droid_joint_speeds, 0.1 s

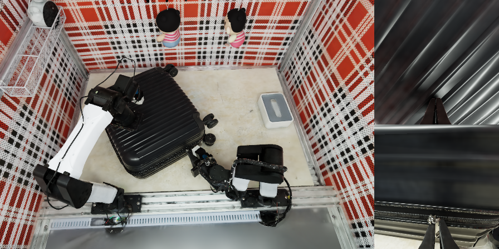R joints 77 106 11 87 39 4, 182 -2 100, 79 60 -12, 60 -80 0, 8. L joints -22 79 84 -82 0 -3, 243 204 231, 21 -9 -97, -33 -94 1, 0. Camera -166 17 930, 50 -1 -86, -4 -100 -1

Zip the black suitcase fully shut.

[-0.12, -0.08, -0.10, -0.01, -0.15, -0.04, 1.00, 0.01, 0.01, 0.00, 0.00, 0.00, 0.01, 1.00]
